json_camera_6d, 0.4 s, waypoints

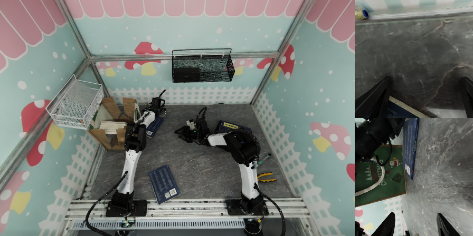R 7 108 975, -87 5 48, 40 63 67, 54. L -150 -44 1173, 0 -5 100, 100 -2 0, 90. Camera 890, 0 -64 -77
{"right": {"position": [0.007, 0.108, 0.975], "rotation": [0.271, -0.776, 0.569, 0.403, 0.628, 0.665], "gripper": 0.054}, "left": {"position": [-0.150, -0.044, 1.173], "rotation": [-0.024, -0.998, -0.051, 1.000, -0.024, 0.001], "gripper": 0.090}}

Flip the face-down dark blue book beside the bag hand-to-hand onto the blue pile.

{"right": {"position": [0.006, 0.108, 0.975], "rotation": [0.270, -0.778, 0.568, 0.404, 0.627, 0.667], "gripper": 0.054}, "left": {"position": [-0.155, 0.004, 1.155], "rotation": [-0.031, -0.993, 0.113, 1.000, -0.031, -0.002], "gripper": 0.091}}
